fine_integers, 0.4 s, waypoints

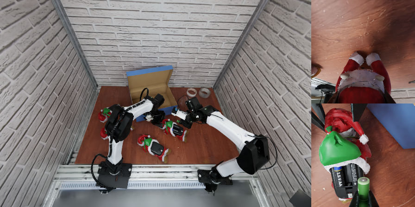R 288 -89 155, 24 35 -90, 92 -38 9, 13. L 296 31 93, -12 -45 -88, 96 -28 1, 48. Camera -135 83 886, 61 1 -79, 7 -100 4
28813,-8867,15472,-24101,-16412,-6049,1342,29602,3132,9287,22325,16686,-5489,4820

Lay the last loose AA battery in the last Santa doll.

26697,-7194,12839,-22975,-17671,-5435,920,29591,3148,9266,22332,16704,-5503,4346
